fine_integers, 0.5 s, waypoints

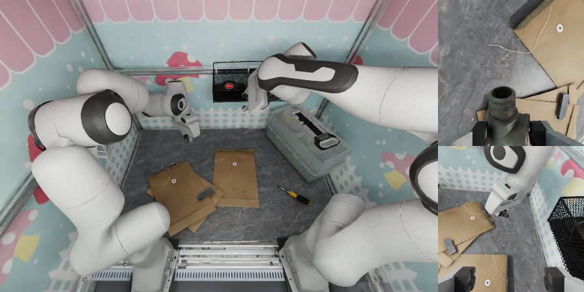R 486 -70 422, 17 58 -80, 98 -7 16, 60. L 505 202 184, -32 -10 -94, -68 -67 30, 34. Camera -127 37 887, 63 0 -78, 0 -100 -1
48637,-7049,42249,-19410,-18977,-8030,6018,50531,20242,18378,26564,-11569,-3724,3372

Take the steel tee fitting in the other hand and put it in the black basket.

46546,-5227,39557,-16967,-16737,-9226,7062,48735,15376,23347,24965,-8749,-3801,0
